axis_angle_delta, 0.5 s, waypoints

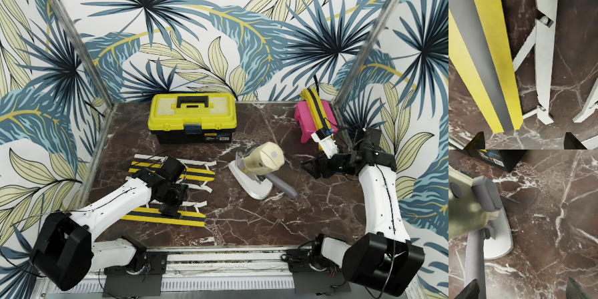R 274 -282 205, 51 50 -70, 57 -81 -17, 75. L 177 159 65, 7 -26 -96, 97 -22 13, 67. Camera -140 24 891, 56 -2 -83, -2 -100 1

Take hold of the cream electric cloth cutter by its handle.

right position: -6.2 3.6 -3.2; rotation: -0.24 -0.68 0.70 14.1; gripper: 7.6
left position: -2.4 -0.7 -3.2; rotation: -0.34 0.82 0.45 9.3; gripper: 6.6
